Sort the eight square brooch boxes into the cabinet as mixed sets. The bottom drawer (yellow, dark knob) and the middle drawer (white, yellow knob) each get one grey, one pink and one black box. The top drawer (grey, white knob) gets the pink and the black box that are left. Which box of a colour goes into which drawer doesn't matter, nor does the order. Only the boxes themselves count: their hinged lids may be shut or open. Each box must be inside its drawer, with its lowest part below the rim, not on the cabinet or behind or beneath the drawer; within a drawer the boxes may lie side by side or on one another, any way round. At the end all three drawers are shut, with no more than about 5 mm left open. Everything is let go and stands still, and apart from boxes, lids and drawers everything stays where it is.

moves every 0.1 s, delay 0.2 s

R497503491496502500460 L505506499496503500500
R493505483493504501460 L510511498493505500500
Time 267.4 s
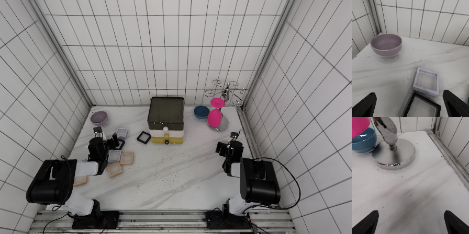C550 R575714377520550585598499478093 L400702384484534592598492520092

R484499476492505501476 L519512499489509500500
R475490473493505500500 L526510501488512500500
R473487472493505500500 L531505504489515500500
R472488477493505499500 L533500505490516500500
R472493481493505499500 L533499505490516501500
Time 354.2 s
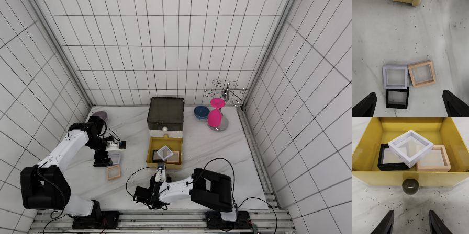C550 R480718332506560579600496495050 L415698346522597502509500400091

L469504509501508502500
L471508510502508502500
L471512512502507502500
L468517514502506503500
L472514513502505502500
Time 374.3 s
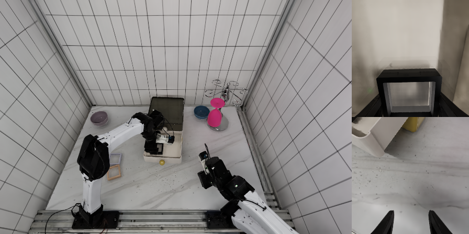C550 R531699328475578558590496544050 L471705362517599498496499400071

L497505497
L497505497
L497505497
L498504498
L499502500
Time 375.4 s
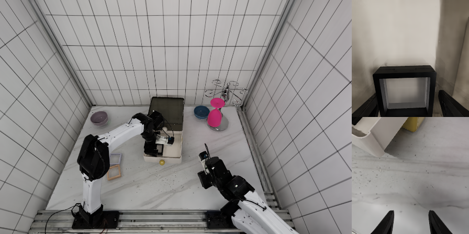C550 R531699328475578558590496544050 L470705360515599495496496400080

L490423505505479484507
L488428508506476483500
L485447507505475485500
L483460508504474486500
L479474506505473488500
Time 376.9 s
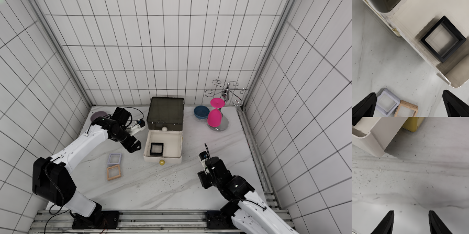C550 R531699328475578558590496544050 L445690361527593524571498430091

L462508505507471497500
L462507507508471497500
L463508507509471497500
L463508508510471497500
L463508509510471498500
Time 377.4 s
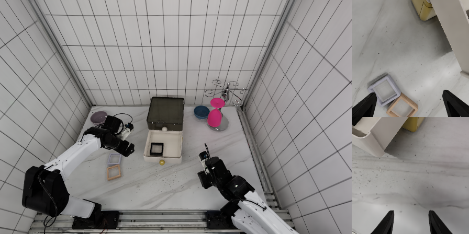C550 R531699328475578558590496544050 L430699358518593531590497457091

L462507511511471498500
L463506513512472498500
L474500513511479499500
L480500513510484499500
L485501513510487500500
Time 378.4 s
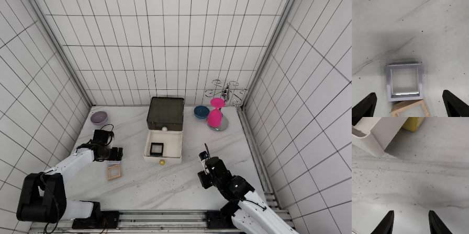C550 R531699328475578558590496544050 L412714357503592540600496501091

L495498507504496501500
L495501504503497501500
L495502502502498501500
L494503502502498501500
L495501503502498501500
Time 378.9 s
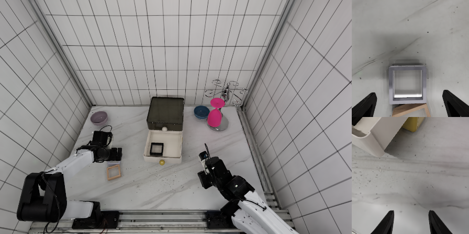C550 R531699328475578558590496544050 L411716356502592540600496503091

L496499505503498501500
L497497506503499501500
L497496506503499501500
L498495506503499501500
L498495507504499501500
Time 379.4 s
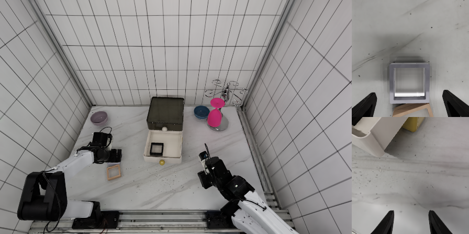C550 R531699328475578558590496544050 L411717356502592539600496504091

L498495506504499501500
L498495505503499501500
L499496503
L499497502
L500497502
L500497501
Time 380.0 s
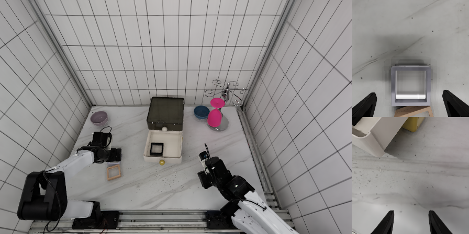C550 R531699328475578558590496544050 L410717357500591541600497505091

L500497501
L500498501
L500498501
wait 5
L501503504502500500500
L501507507503500500500
L501515506503501500500
L500524502
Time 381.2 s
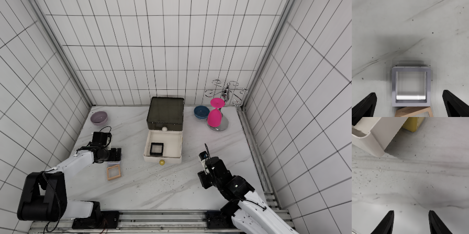C550 R531699328475578558590496544050 L410716358500590544600497505091

L500531497
L500530496
L501525497498501500500
L500523498
L500520497
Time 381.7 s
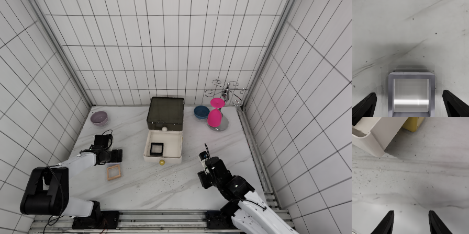C550 R531699328475578558590496544050 L410723359500589545600497505091

L500520494497501500500
L501517493496501500466
L501514493496501500466
L501513492496501500482
L501512492496501500490
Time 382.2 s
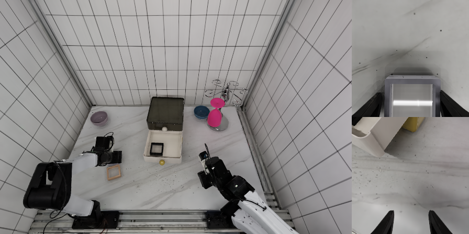C550 R531699328475578558590496544050 L410726359500589545600497506069

L503501485493500501490
L505490478491498501490
L513469480494497502490
L521450487499496502490
L530441495504497502490
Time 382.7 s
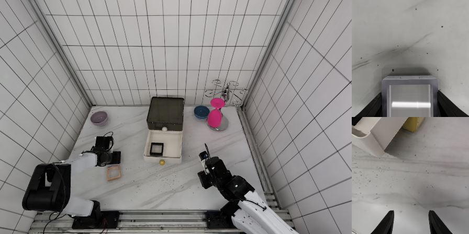C550 R531699328475578558590496544050 L411723357499591542600497508069

L533443496505496502490
L536451494504495503490
L537454493504494503490
L541459493503494503490
L544462493502494503490
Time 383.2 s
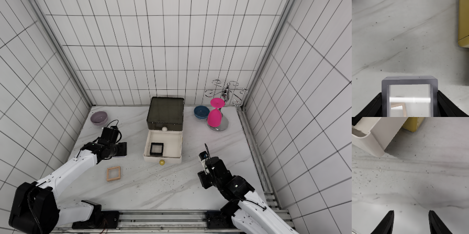C550 R531699328475578558590496544050 L428697360500584554600496506069

L541477494497494503490
L537493494493495504490
L532503492491495505490
L522506492492496505490
L525506493492497504490
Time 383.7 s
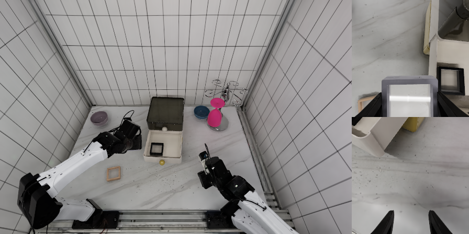C550 R531699328475578558590496544050 L449683360501583556600495507069

L528507495491498504490
L536508497490499504490
L530509495491500504490
L525513495492500504490
L521516494492500504490
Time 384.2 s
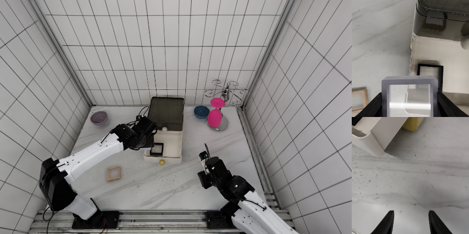C550 R531699328475578558590496544050 L463682360501586550600495507069

L522517496493500503490
L521518496493501503490
L517516496494501503490
L514513496494501503490
L512512495495501503490
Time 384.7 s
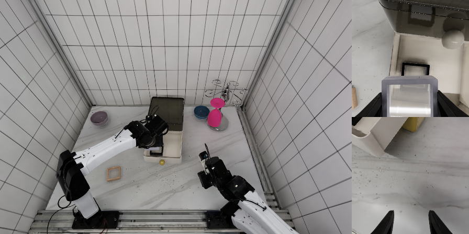C550 R531699328475578558590496544050 L472685361500589546600496508069

L507512494495501503490
L506514495496501504490
L506515496496502504490
L508515497496502504490
L509515497496503504490
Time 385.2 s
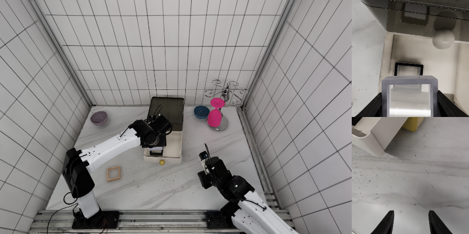C550 R531699328475578558590496544050 L475685362501589545600495508069

L508513497497502504490
L505512496497502504490
L503511496497502504490
L502510496497502503490
L502510496497502503490
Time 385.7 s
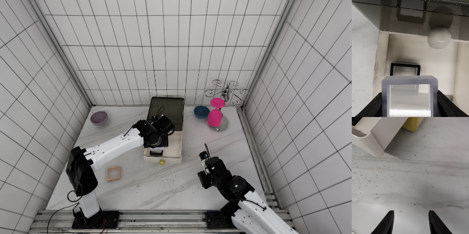C550 R531699328475578558590496544050 L477687362501590545600496507069

L502510496497502503490
L501509496497501503490
L501507497498501503490
L500503498
hold
hold
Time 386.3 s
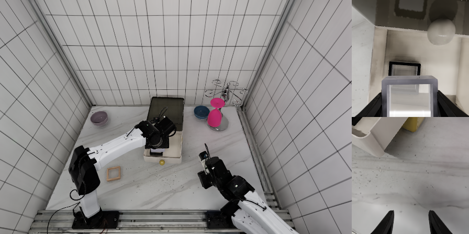C550 R531699328475578558590496544050 L477689361499591542600499506069

hold
hold
R504501495 L501498500500504500490
R508502491499499499500 L502497501500508500490
R510502490499500499500 L504493502501516500490
R511502491500500500500 L505490503501522499490
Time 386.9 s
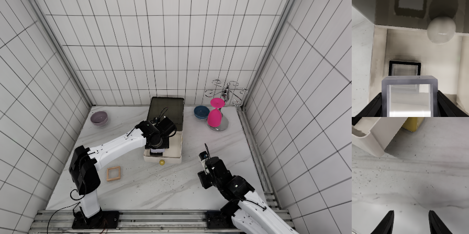C550 R532699328476578557590496544050 L477689361499591542600500503069

R506504492 L506489503502527498490
R504505494 L503489503502529497490
R501508494497497498500 L501490503502530497490
R500508495497498498500 L502491502503530497490
R500508495497498499500 L503493501503531497490
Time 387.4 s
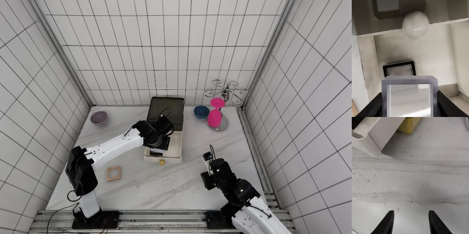C550 R534697327476576560591496542050 L478689360510592539597500475069

R500507495498498499500 L504493501503531497490
R500507496498498499500 L504492502503531496490
R500506497 L503491501503531496490
R500503498 L503492500502531496490
L503491499502531496490
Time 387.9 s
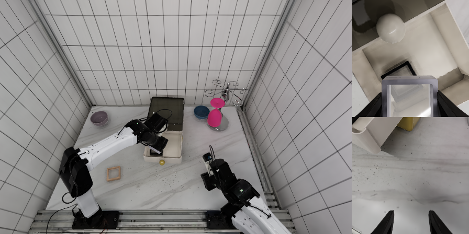C550 R535699326476577559590496543050 L477690361522592532583500444069

L503492499502532496490
L503492499503532496490
L503492498502532496490
L504493498502531496490
L505493499502531496490
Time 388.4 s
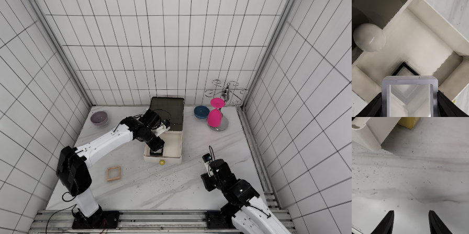C550 R534699325476578558590496543050 L476689361532592522558499419069

L505497500501531497490
L505506502501531497490
L505514503501530497490
L504522503501526497490
L504525503500522496490
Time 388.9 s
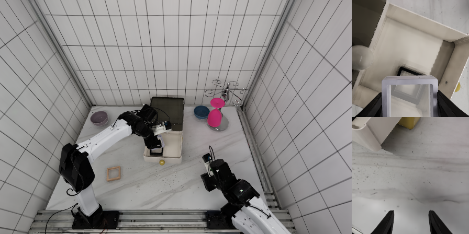C550 R534699325476577558590496543050 L476690362539592511528500404069

L504523503500514496490
L504524502499508496490
L503519499499504496490
L503514498498503496490
L503507499499502496490
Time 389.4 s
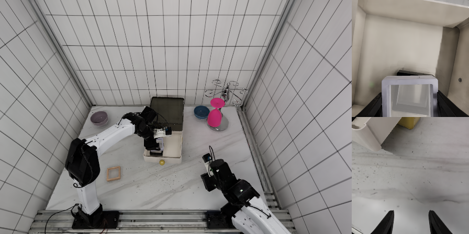C550 R534699325476577558590496543050 L475699363539592504512499401069

L503504499499501496490
L502504499498501496516
L502504498498501497516
L502503498498501497512
L502503498498501497500
